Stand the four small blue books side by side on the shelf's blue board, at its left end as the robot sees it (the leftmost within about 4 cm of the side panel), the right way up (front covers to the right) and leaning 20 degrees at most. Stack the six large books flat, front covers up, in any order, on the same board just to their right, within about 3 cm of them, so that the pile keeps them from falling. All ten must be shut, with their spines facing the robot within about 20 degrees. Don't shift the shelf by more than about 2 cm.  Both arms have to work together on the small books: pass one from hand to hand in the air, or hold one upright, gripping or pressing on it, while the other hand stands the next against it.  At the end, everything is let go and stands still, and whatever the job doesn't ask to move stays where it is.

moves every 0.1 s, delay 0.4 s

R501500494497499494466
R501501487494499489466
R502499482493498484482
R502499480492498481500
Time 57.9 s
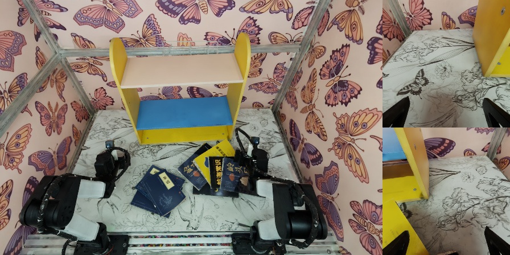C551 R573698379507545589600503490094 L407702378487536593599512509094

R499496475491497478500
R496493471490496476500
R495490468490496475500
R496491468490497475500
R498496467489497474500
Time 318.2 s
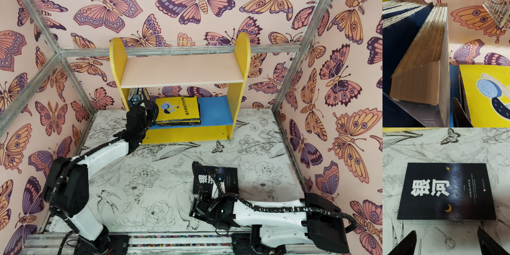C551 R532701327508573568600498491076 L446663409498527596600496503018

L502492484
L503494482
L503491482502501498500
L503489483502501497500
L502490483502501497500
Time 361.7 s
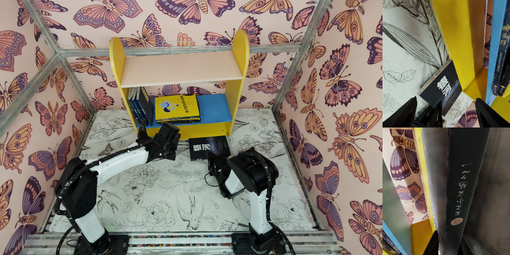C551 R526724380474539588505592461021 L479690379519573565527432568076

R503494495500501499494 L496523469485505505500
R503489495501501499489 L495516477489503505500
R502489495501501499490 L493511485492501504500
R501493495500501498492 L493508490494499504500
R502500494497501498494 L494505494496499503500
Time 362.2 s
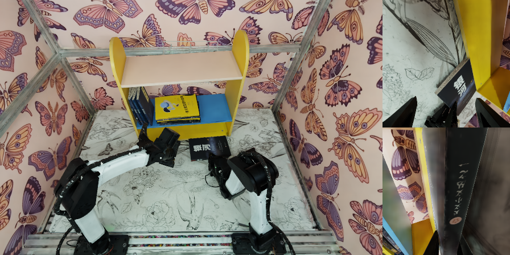C551 R527723380473538589505592462019 L479698371520581555533442574076

R501499495498501499495 L496503497
R500497496498500499495
R500495497
R499495498 L501499502
R499496498500500499487 L501498503
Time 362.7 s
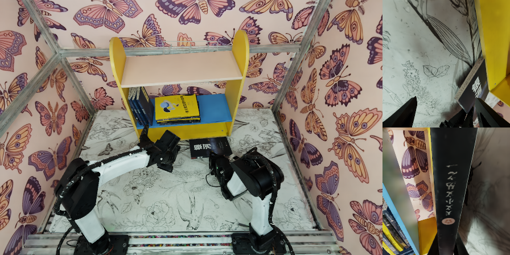C551 R527718379473534590504594466014 L477701367518586548536449578076

R499497499 L501498503
R499497499 L501498503
R498497499 L501498503
R499497499 L501498503
R499497499 L501498502
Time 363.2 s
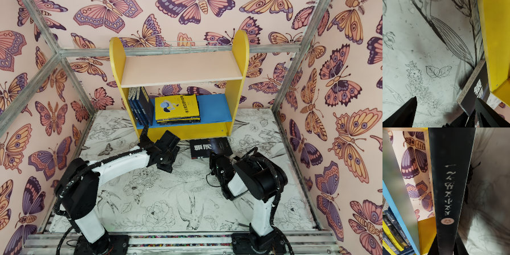C551 R527717378473535590504593464014 L477701366517586548536449578076

R499497499 L501499502
R499498500
R499498501
R499498501
R499498501
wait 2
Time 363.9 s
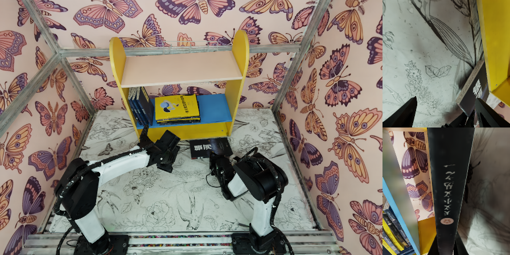C551 R527717378474535590504593465013 L477701367517586548536449578076

hold
hold
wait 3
R503495492499502499490 L485496501506499499500
R507491483497503498490 L471491502511499498500
R509490478497504498490 L463489501514499498500
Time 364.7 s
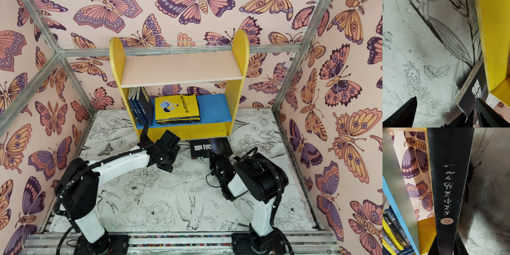C551 R527717378474535590505593465013 L477700367517586549536448578076

R510484478499504499490 L458485501515498498500
R509477481502504500490 L457484502515498498500
R508473484504504501490 L460489500513499498500
R505464487507504502490 L458491498513499498500
R503461489509504502490 L458491497513499498500
R502464491508504502490 L463492496512500498500
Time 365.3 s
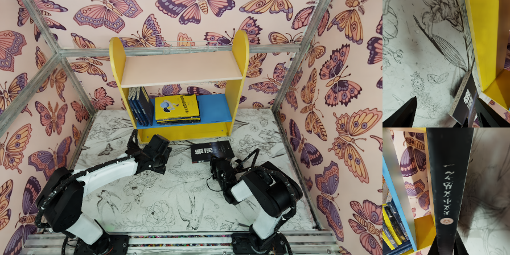C551 R529713369476540588510591461013 L466698365519578560532438571076

R497462496509504503490 L467490497512502497500
R492461501508503503490 L470491497512503497500
R487455504509502504490 L468493495512503496500
R489457508509503505490 L480495496509504497500
R487451511511503507490 L481493496509504497500
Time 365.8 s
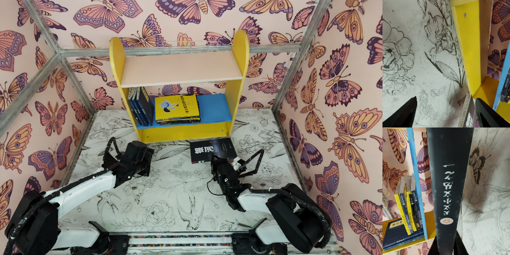C551 R528700364476533591510594469013 L450694364517568571526427563076

R485451513511503507490 L480492497510505497500
R480446514512503507490 L472493494512504496500
R484452513511503507490 L480494495510504497500
R485451513511504507490 L484492496511505497500
R486453513511504507490 L482490497512505497500
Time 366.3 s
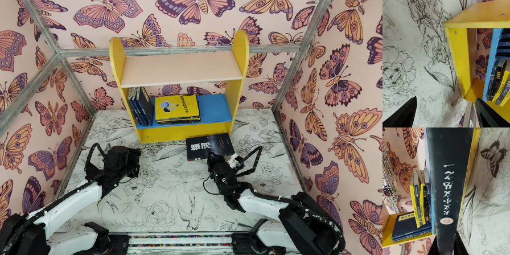C551 R523691364475529592512596473013 L438692362519559579521419555076

R482448514512504507490 L474490496513504497500
R485454512511504508490 L481491496511505498500
R479458511510504509490 L483489497513505498500
R473461510510504509490 L480488497514505498500
R466459510512503510490 L472487496515503497500
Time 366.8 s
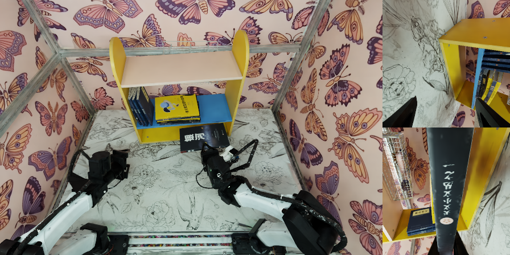C551 R515677368474519595510598483013 L425690361517549586515413547076

R466466508511501511490 L470488496514500499500
R472472506510501512490 L476491496511500501500
R477479505508501511490 L481495496509500502500
R485479505507501511490 L490496497507501502500
R487478505507501511490 L492498498506501502500
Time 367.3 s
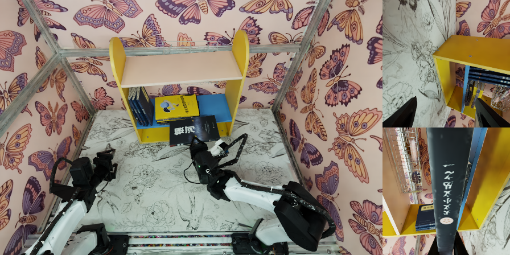C551 R503670370474513596511599489013 L411687360514538592508407537076

R488477505507501512490 L492499498505501502500
R486478505507501511490 L489499498505500502500
R486479504506500511490 L490501497504500502500
R488479505506500511490 L494502498504501502500
R490478505506501511490 L495503498503501502500
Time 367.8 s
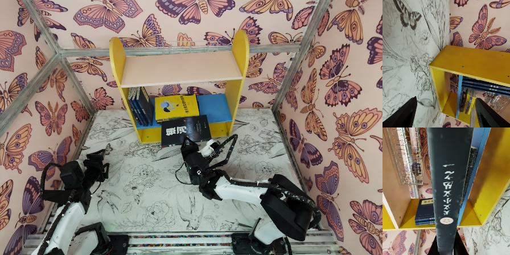C551 R496671370472512595511599491013 L404686359509533594506406533076

R490479505506501511490 L495503498503501502500
R489480505506500511490 L493502498503500502500
R491480505506500511490 L495502498503501502500
R493479505506501511490 L499502498503502502500
R494477505505501511490 L502503498503503502500
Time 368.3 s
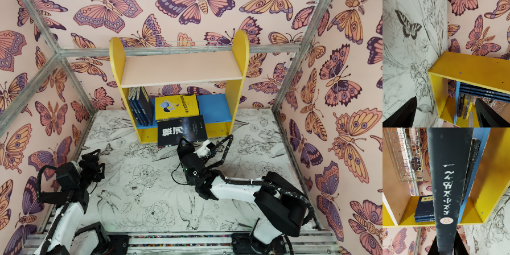C551 R493672369471512595511599491013 L400686359504532595505405531076

R495477505505501511490 L503503498502503502500
R496478505505501511490 L503502498502503502500
R497480505505501510490 L502502499502503502500
R497482504505501509490 L502501499502503502500
R499485503504501508490 L501500499502502501500
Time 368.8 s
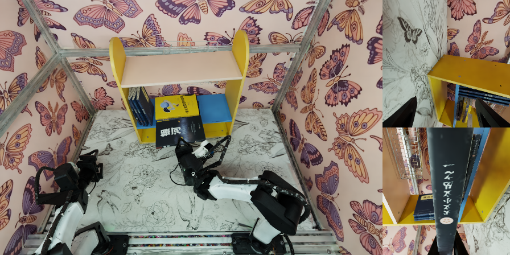C551 R491672370470511595510599492013 L398686359502531595504405531076

R500490502502500506490
R500495501501500504490
R500498500
hold
hold
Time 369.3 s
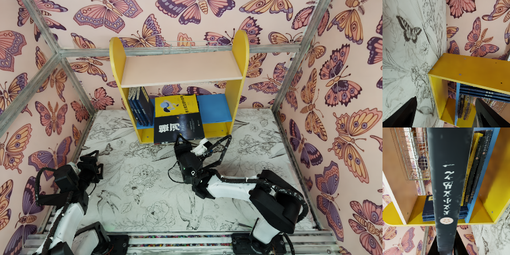C551 R490668371471505595503600496013 L399686359505529596506404529076

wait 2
R495502514500498499490
R490503529501496499490
R488503531501495499490
R491505535501495499490
R492504535502496499490
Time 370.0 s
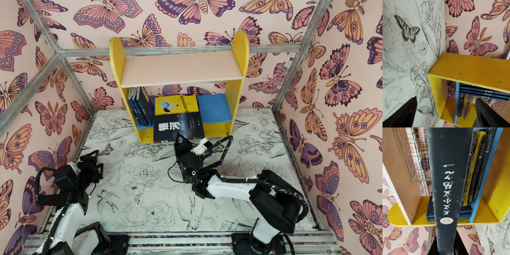C551 R489667371471503596500600497013 L399686359505529596507404528076

R492500532502496499490
R494500535502498499490
R495499537503499500490
R495499534
R498504533502500499490
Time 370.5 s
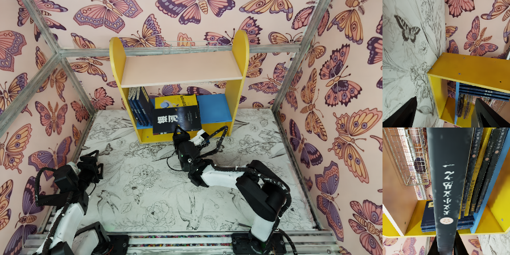C551 R487670387470504595500600496013 L399686359505529596507404528076

R500505531502501499490
R499508522
R499513512
R499510503
R498504500502498499490
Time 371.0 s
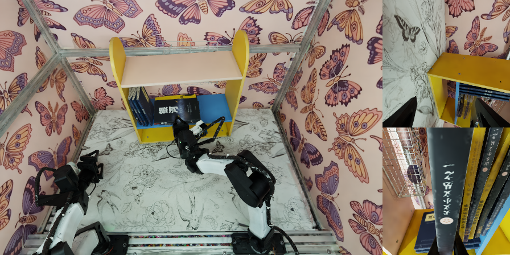C551 R486671401472502596499600498013 L399686359505529596507404528076

R499501499501498499528
R499501499501498498528
R500503499500498498521
R500507500499498496500
R500510500498498496500
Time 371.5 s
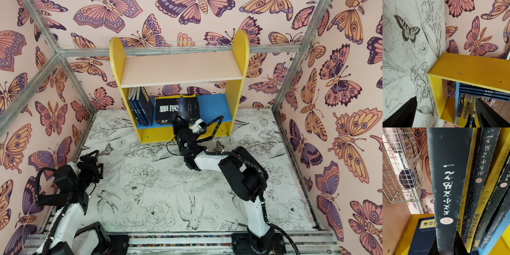C551 R486674404473501596499600499019 L399686359505529596507404528076

R501510500497499496500
R504510492497501497500
R506510485497502497500
R508508481498503498500
R507499480
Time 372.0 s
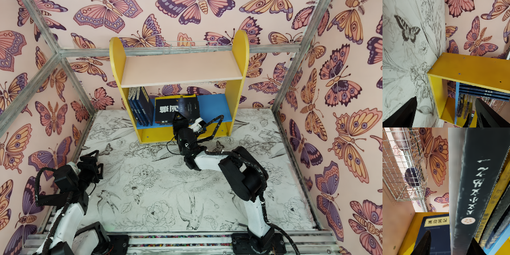C551 R485672404472498596498600502040 L399686359505529596507404528076

R502490481501501502500
R500489482
R501491484
R501494484501500501500
R501495484
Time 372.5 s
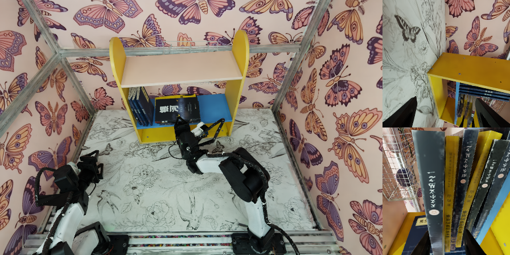C551 R487677400472502596502600498040 L399686359505529596506404528076

R501494486
R501493489
R501493491
R502494492
R502494493
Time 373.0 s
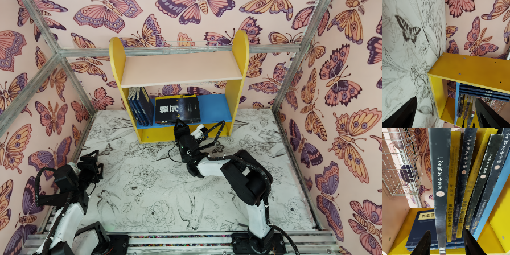C551 R487676396471502596502600498040 L399686359505529596506404529076

R502494493
R502493493
R501494494
R501496497
hold
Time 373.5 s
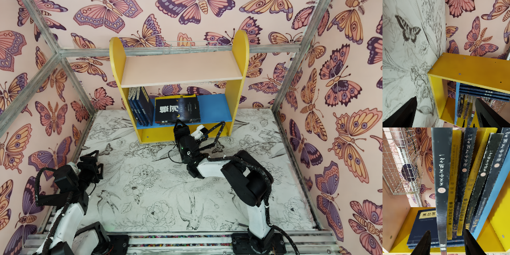C551 R487676396471502596502600499040 L399686359505529596506404529076

R501503500
R500503500
hold
hold
hold
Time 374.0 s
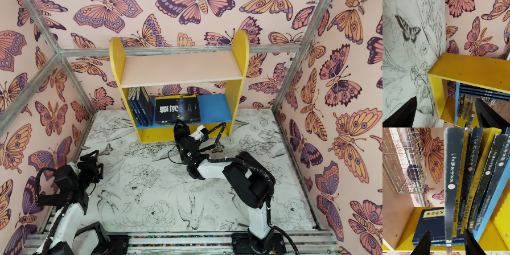C551 R487674394472500596500600500040 L399686359505529596506404529076

R498505500496499499469
R497509501492500499469
R496507501491500498484
R494501501492499498500
R493496502495499499500
R493493502497498500500
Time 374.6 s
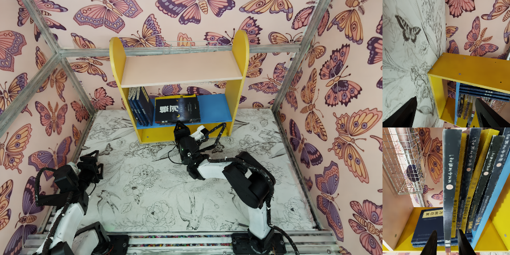C551 R488675394472502596501600498009 L399686359505529596506404529076

R494495507
R494496513
R494494518
R495497522
R496506524
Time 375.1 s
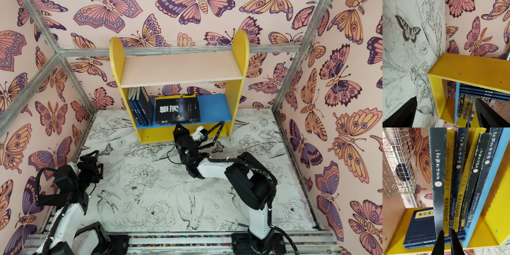C551 R487677393472510596504600491008 L399686359505529596506404529076

R497514523496500498500
R496517521496499497500
R497517518496499497500
R498518518496500497500
R499518518495500497500
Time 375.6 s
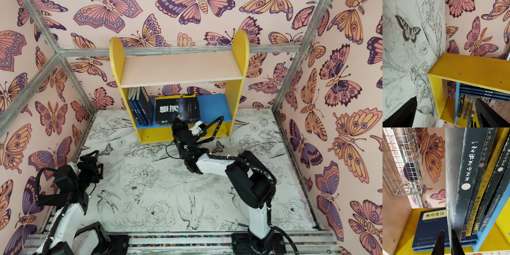C551 R485671398471505596500600495008 L399686359505529596506404529076

R499518519495501497500
R500519517495501497500
R500520514495500496500
R500521511495500496500
R500521510495500496500
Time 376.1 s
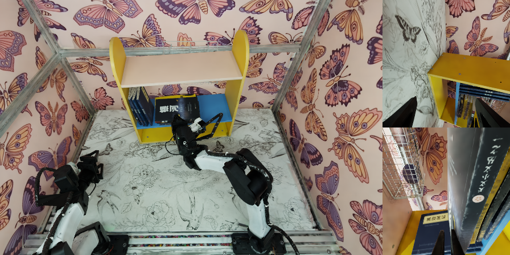C551 R484670402471505596500600495008 L399686359505529596506404529076

R500521510495500496500
R500521510495500496500
R500521509495500496500
R501521506495500496500
R501521503495500496500
R501520501495500496500
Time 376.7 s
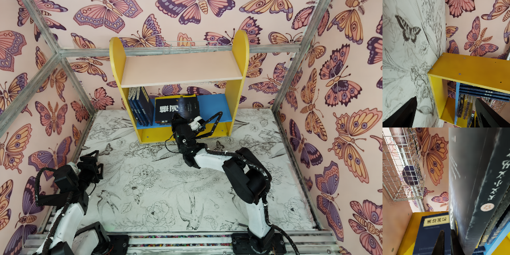C551 R484670404472504596499600496007 L399686359505529596506404529076

R501519501495500496500
R501518500495500497500
R501515500496500497500
R501514500496500498500
R501514500496500498500
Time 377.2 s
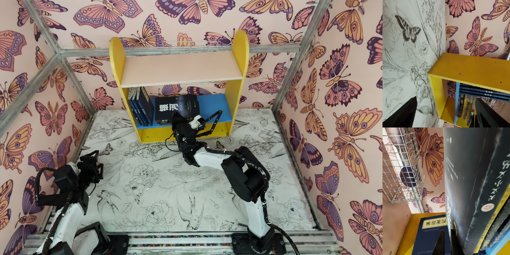C551 R484671405471505596500600495007 L399686359505529596506404529076

R501513500497500498500
R501513500497500497500
R501513500497500497500
R501513500497500497500
R501513500497500497500
R501513500497500497500
R501513500497500497500
R501513500497500497500
R501509499496501497500
R501505497496501497500
R502499495497502497500
R503492492498503498500
R504492483498502499500
R505493476498502499500
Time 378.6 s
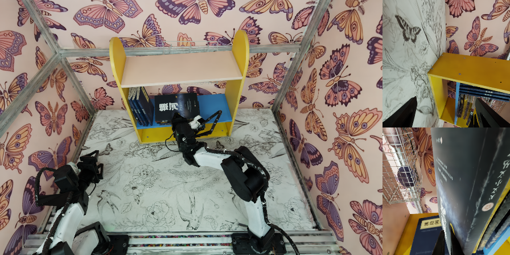C551 R484671405471506596500600494007 L399686359505529596506404529076

R507494473499503499500
R504493473
R501493476500501500500
R499492478
R498490479
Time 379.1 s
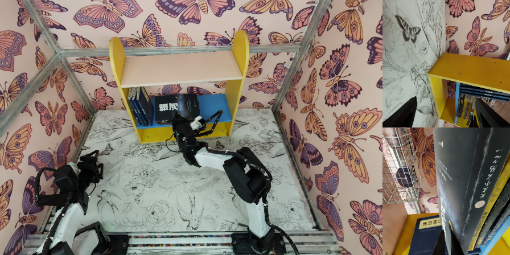C551 R486672403472509596502600491007 L399686359505529596506404529076

R498485479502499502500
R498479479504499504500
R498467481507499506500
R497453486510499510500
R497444489513500512500
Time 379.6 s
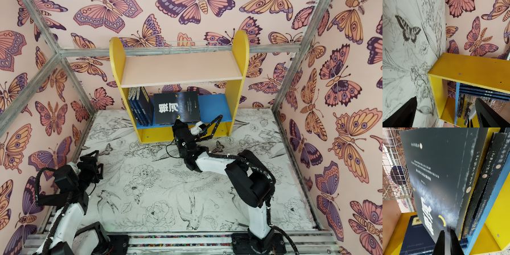C551 R486679397473517595508599485007 L399686359505529596506404529075

R497441491513500513500
R497440491514500513500
R497439491514500513500
R497439491514500513500
R497442493513500513500
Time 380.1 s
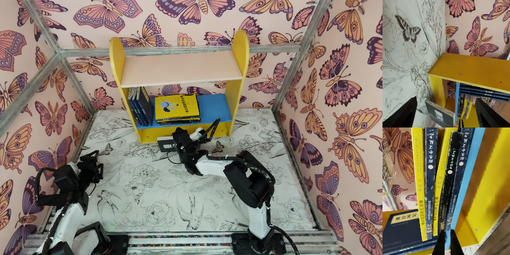C551 R487685394474524593514597479007 L399686359505529596506404529075

R499452496512501511500
R501468499509501509500
R500482501506501506500
R499490501504500503500
R499495501
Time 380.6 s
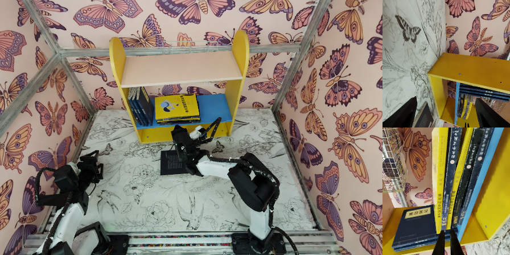C551 R486675392472516595508599486007 L399686359505529596506404529075

R499498500
hold
R499502500
R499503500
R499503500
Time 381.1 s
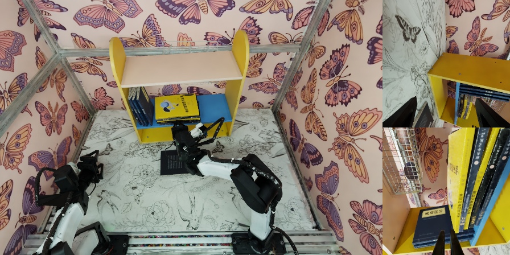C551 R486670393472509596502600491007 L399686359505529596506404529075

R499503500
R499503500
R499503500
R499503500
R499503500
R510509504501498501533
R521516509503497502533
R531522513503498502517
R538520517504501503500
R529512514505501503500
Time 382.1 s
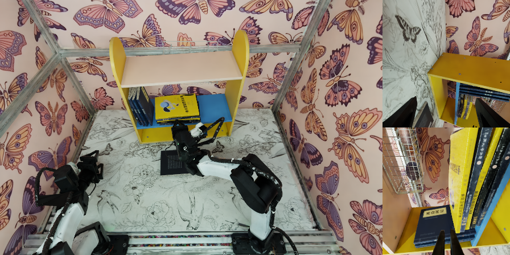C551 R486670393472509596502600492022 L399686359505529596506404529075

R525515513504500503500
R527520513504500502500
R526520513503500501500
R530523514502501501500
R529522513502501501500
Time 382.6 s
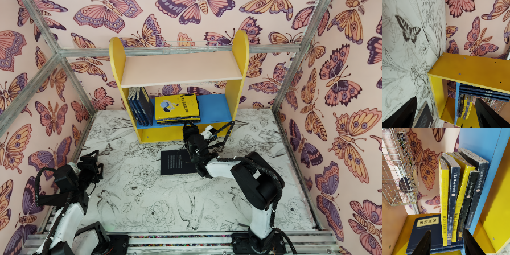C551 R498679396472507596502600493039 L399686359505529596506404529075

R528522512502502501500
R529525515501503500500
R529525518500504500500
R523519515
R514511516
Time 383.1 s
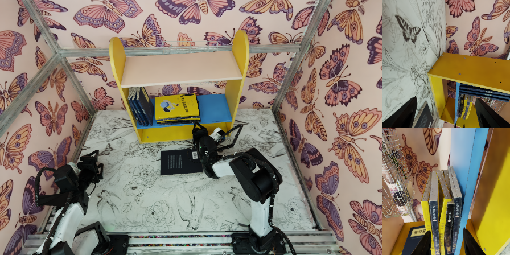C551 R510688401475507597502600493039 L399686359505529596506404529075

R505503517
R501499521
R500497525
R502497526
R502501525501501500500
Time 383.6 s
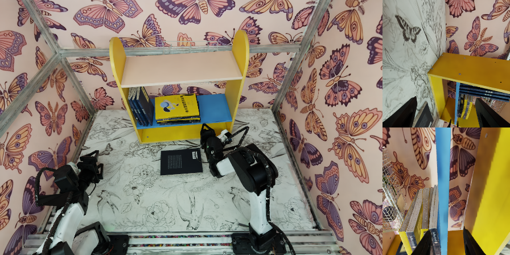C551 R517696405478509597503600491039 L399686359505529596506404529075

R503504519
R503506513499501499483
R503507508498501499483
R504506507499501499491
R504506507
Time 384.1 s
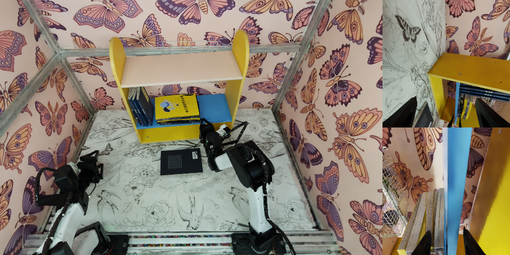C551 R516693413478505598501600495039 L399686359505529596506404529075

R504506507
R503506507
R503505507499501499488
R504505507
R503506507
R503505507
R503505507
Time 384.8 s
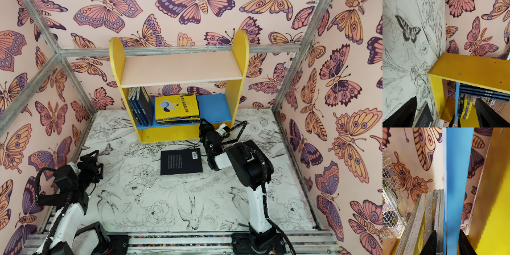C551 R516693414478505597501600495026 L399686359505529596506404529075

R503505507
R503505507
R503505507
R503505507
R503505507
R504505507
R504504507
R504505505
R505505502
R505505500
R505505497
R506505495
R506505492
R506506490
R506506487
R507506489
R507506491
R507506493498502498490
R507506494498502498490
R507506494498502498490
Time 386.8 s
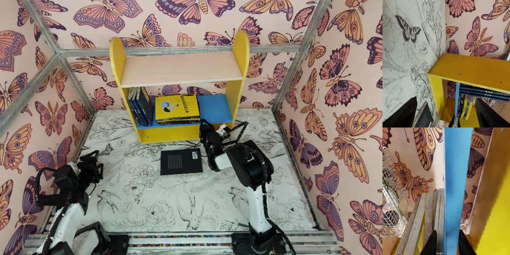C551 R516693412478504597500600496026 L399686359505529596506404529075

R507506494498502498490
R507506494498502498490
R506506495498502498490
R506506496498502498490
R506506497498502498490
R506506498498502498490
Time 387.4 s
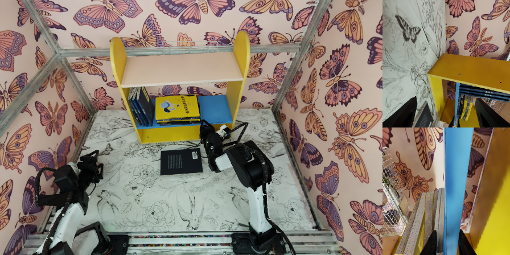C551 R517693411478504597500600496026 L399686359505529596506404529075

R506506498498502498490
R505506498498502498490
R505506498498502498490
R505506498498502498490
R506506498498502498490
R506506498498502498490
R505506498498502498490
R505506498498502498490
R505505498498502498521
R506503498498502498521
R506501499499503499515
R504489503502502502500
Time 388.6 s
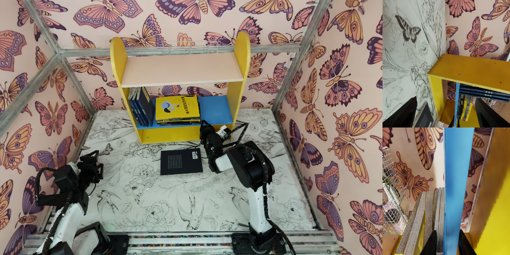C551 R517693411477504597500600496026 L399686359505529596506404529075

R503484495504502503500
R503485486504501503500
R500493478500500502500
R495498476498497501500
R490500476492495499462
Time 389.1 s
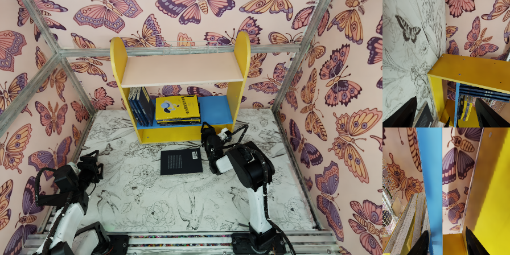C551 R519698409480509598504600491045 L399686359505529596506404529075

R489501477487494498462
R489499481487495498481 L493502499499496501500
R489501485488495499500 L487505498497491501500
R489509486487495498500 L481507498496487501500
R490513486486495498500 L477510497495485501500
